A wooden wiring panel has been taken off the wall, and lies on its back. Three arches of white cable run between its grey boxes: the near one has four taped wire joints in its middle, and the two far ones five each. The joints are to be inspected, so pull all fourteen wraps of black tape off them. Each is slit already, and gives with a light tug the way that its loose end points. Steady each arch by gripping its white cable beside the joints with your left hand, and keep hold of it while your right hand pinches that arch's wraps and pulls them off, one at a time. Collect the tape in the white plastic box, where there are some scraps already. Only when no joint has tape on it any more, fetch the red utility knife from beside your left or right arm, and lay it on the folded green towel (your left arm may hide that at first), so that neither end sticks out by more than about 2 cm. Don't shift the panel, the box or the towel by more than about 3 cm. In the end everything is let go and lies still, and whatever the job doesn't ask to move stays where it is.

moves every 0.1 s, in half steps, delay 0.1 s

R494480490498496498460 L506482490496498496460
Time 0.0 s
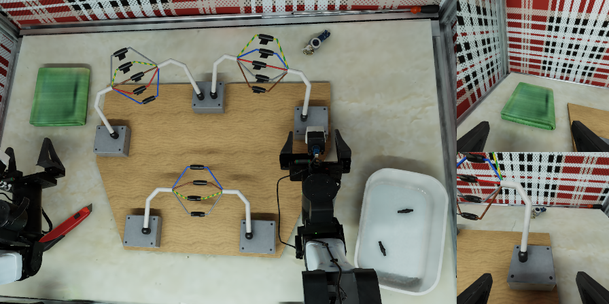C573 R515713315503528596600496498086 L360703314483508598598494517087

R489458480496490496460 L509464482492494490460
R471450475494476490460 L519460479483488481478
R457460474487464485478 L525478483471482471500
R439488479477454479488 L529516487456476466500
R431496479473450477500 L525542483446472464500
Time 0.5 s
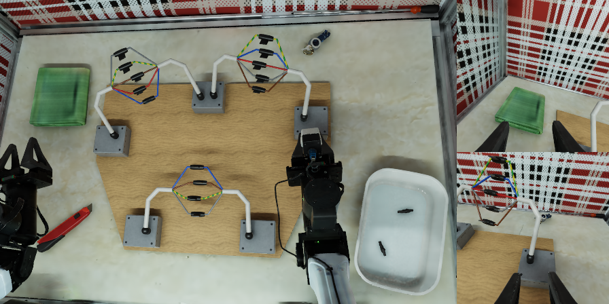C573 R512704311495529595599492508027 L365692311482511598597485520045

R423496478475448477500 L523550477444470465500
R419494474475446477500 L523544473446468466500
R413494472477444477500 L525536471450468466500
R415492472477444477500 L527532471452468466500
R415490472479446477500 L527538469450466466500
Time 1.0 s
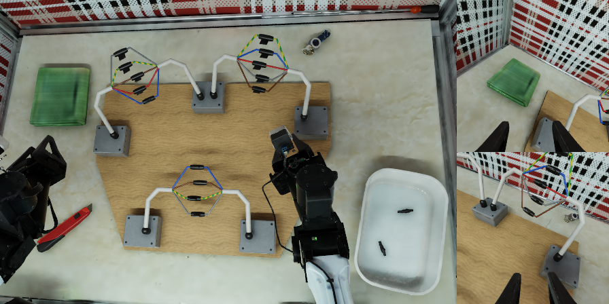C573 R499703308472545585591483539026 L375693311477542588588471537045

R416488470479446479500 L530538467450466466500
R416490468479446479500 L532536464452468466500
R418496468477446477500 L534532462454468468500
R418500466477446477500 L536530462454470466500
R420500466477446477500 L542528462454470466500
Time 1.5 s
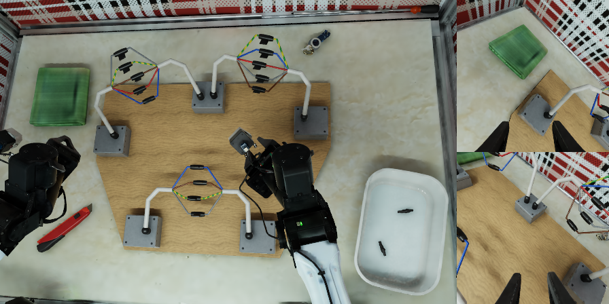C573 R484699304454558567571479567026 L384696309477567570573465558045

R424500464477446479500 L544526462454472464500
R424498464477446479500 L546526462454472464500
R426500463477446479500 L548526460452474464500
R428500461477446479500 L550524460452474466500
R434504461477448481500 L552522459452474466500
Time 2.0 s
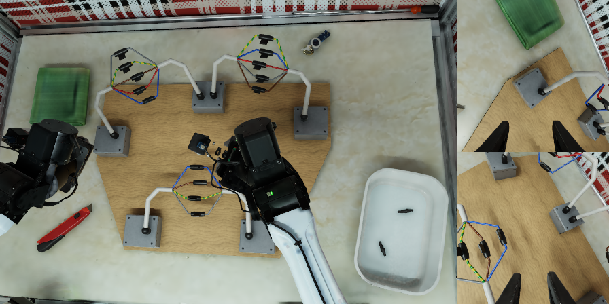C573 R469698301446572543543480588026 L394698307486586550555465576045

R438506461477448481500 L554520457452474466500
R450510464477454483500 L554520457450476466500
R460512466479460485500 L554518457450476466500
R473516469483468489500 L554518457450476466500
R479516471486474493500 L554516457450476466500
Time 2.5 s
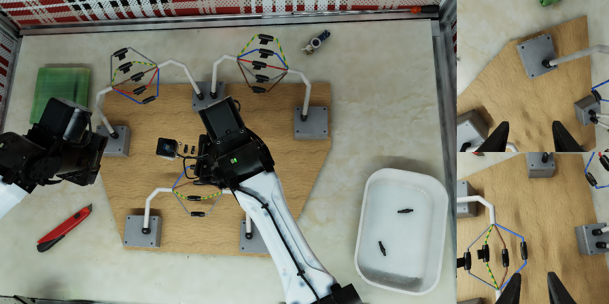C573 R458699299447582520516487598026 L406700305502596527536474590045

R485510477490482496500 L544514460455478472500
R487504483492488500500 L536510462459482478500
R489498486494492502500 L536510464457480476500
R490498490496494504500 L540508466455478474500
R488498491496494504500 L545510468451476470500
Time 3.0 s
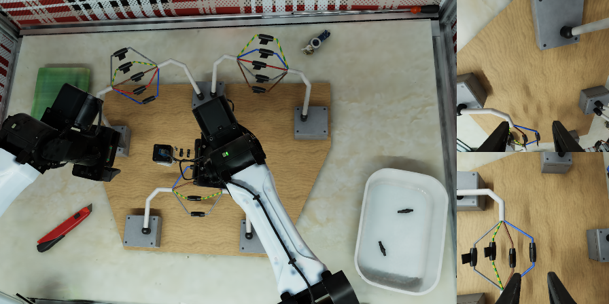C573 R457701297448585514509490599026 L416701303518598508523488597045

R490498490496494504500 L546510466447476470500
R490498490496494504500 L544508466443478471500
R490498490496494504500 L546506464441478473500
R490498490496494504500 L542504464439480475500
R490498492496494502500 L540504460435482477500
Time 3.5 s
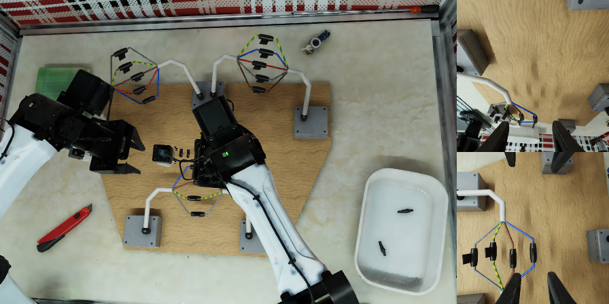C573 R457701297448584513508490599026 L426704302536592487512509599045

R494498494 L534502460433484479500
R496498496 L530500459431486481500
R500496500 L522502457439490487500
R500496500 L514502455449492490500
L508500456458492494500
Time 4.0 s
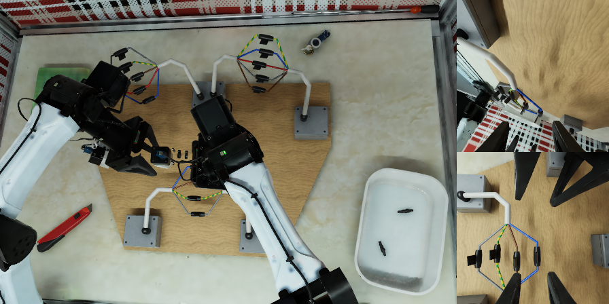C573 R456701296447584510506492599026 L434707300548580465509535593045

L502496462466494496500
L500502466470494499500
L498510466474496501500
L496516466476496503500
L496514468476496503500
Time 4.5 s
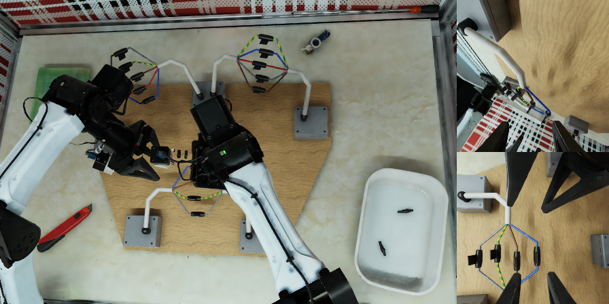C573 R456701296447584510506492599026 L435707297551575459509543590045

L499508474480496503500
L501502478484496501500
L499502476484496501500
L499500476482496503500
L499494478484496503500
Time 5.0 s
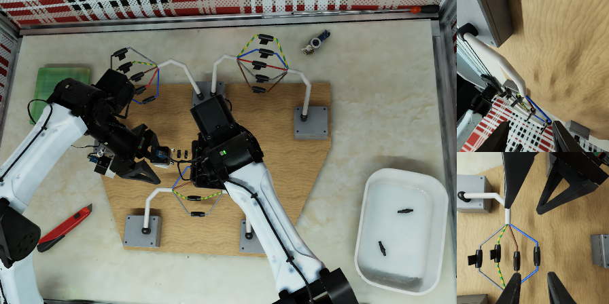C573 R456701296447584510506492599026 L435710296551575457509545589045

L499492480484496501500
L497492480484496501500
L497492480486496503500
L497496482488498503500
L497498488492498502500
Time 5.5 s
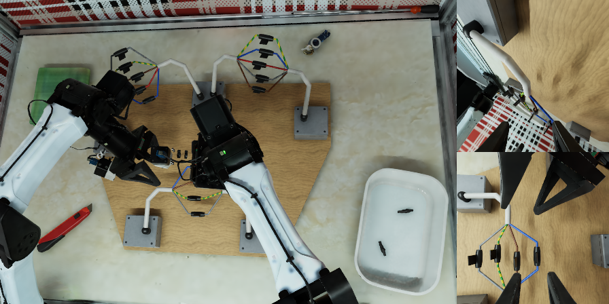C573 R456701296447584510506492599026 L435709295552573455508548587045

L496500492
L498500496
hold
hold
hold
